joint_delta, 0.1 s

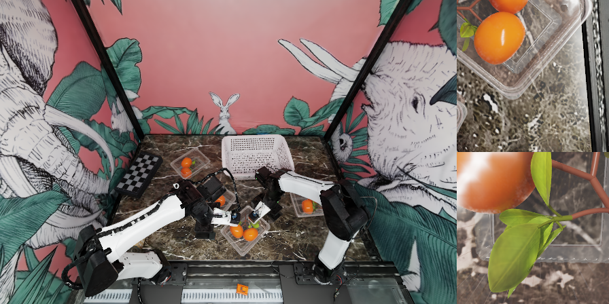R joints 33 104 65 -56 -17 -100, 216 -103 44, -23 20 -95, 74 67 -4, 80. L joints -48 73 62 -68 12 47, 129 101 159, -5 -29 -96, -99 12 1, 80. Camera -122 61 882, 64 -1 -77, 0 -100 1

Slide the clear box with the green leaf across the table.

R525462469539490579499 L500500500500500500501
